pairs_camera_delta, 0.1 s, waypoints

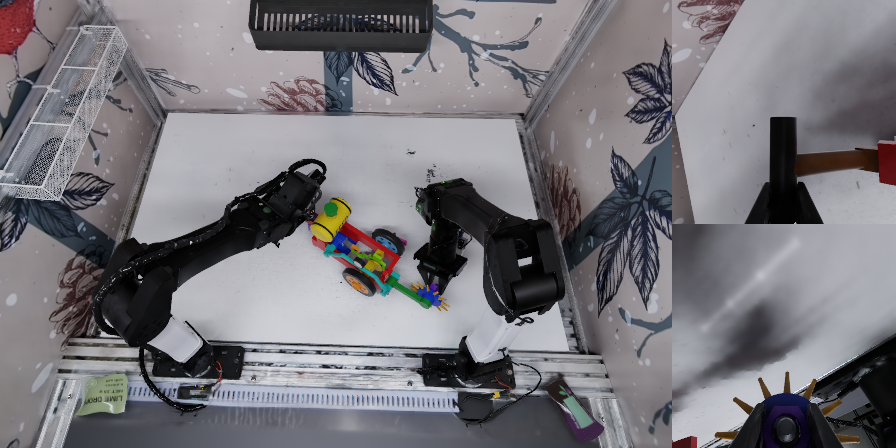R 231 146 876, 1 84 54, 76 34 -56, 29. L -123 -58 911, -10 -31 95, 67 69 29, 16. Camera 908, -1 -45 -89

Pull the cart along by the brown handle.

R: position x=+2 y=+0 z=+5 rotation rx=+0.6 ry=+1.2 rz=+0.6 grip=-4 | L: position x=+0 y=+0 z=+0 rotation rx=-0.2 ry=-0.1 rz=-0.5 grip=-16
